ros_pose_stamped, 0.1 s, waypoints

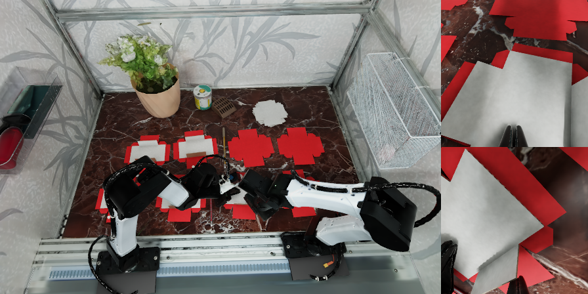R 138 -124 40, 17 18 -97, -82 -52 -24, 0. L 211 -72 16, 13 -83 -54, -99 -15 0, 2. Camera -154 3 903, 54 -3 -84, -8 -100 -2
right_pose: {position: {x: 0.1381, y: -0.1242, z: 0.0398}, orientation: {x: -0.872, y: 0.473, z: -0.033, w: 0.123}}
right_gripper: {position: 0.0000}
left_pose: {position: {x: 0.2110, y: -0.0720, z: 0.0163}, orientation: {x: 0.665, y: -0.573, z: 0.364, w: 0.311}}
left_gripper: {position: 0.0017}

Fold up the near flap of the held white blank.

right_pose: {position: {x: 0.1440, y: -0.1210, z: 0.0444}, orientation: {x: -0.868, y: 0.478, z: -0.040, w: 0.130}}
left_pose: {position: {x: 0.2027, y: -0.0616, z: -0.0022}, orientation: {x: 0.686, y: -0.578, z: 0.324, w: 0.302}}
left_gripper: {position: 0.0015}
